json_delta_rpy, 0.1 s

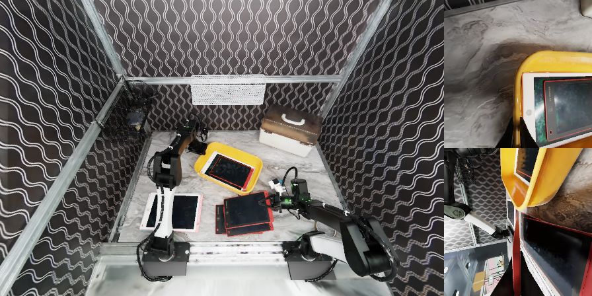R 187 -121 97, 12 94 -33, 3 -33 -94, 5. L 506 173 67, 18 -31 -93, -46 -86 20, 9. Camera -133 59 897, 63 0 -77, 0 -100 -1

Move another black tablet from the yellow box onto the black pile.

{"right": {"position": {"x": -2.4, "y": 0.0, "z": -5.0}, "rotation": {"roll": -0.1, "pitch": 0.8, "yaw": 0.0}, "grip": 0.00}, "left": {"grip": 0.00}}
